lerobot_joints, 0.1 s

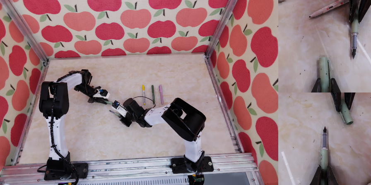R joints 49 109 48 16 -7 -7, 280 45 14, 37 60 -71, 85 -52 0, 10. L joints -7 132 95 -61 44 109, 379 138 15, -21 -67 -71, -93 36 -7, 16. Camera -137 -44 913, 53 -2 -84, -5 -100 -1
{"right_j1.pos": 48.6, "right_j2.pos": 108.7, "right_j3.pos": 48.1, "right_j4.pos": 15.5, "right_j5.pos": -6.9, "right_j6.pos": -7.0, "right_grip.pos": 11, "left_j1.pos": -7.3, "left_j2.pos": 132.4, "left_j3.pos": 94.7, "left_j4.pos": -61.3, "left_j5.pos": 44.2, "left_j6.pos": 108.9, "left_grip.pos": 18}

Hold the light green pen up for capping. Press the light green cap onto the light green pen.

{"right_j1.pos": 48.5, "right_j2.pos": 107.1, "right_j3.pos": 48.8, "right_j4.pos": 12.6, "right_j5.pos": -7.0, "right_j6.pos": -7.0, "right_grip.pos": 0, "left_j1.pos": -7.3, "left_j2.pos": 131.3, "left_j3.pos": 95.7, "left_j4.pos": -63.2, "left_j5.pos": 44.2, "left_j6.pos": 108.9, "left_grip.pos": 0}
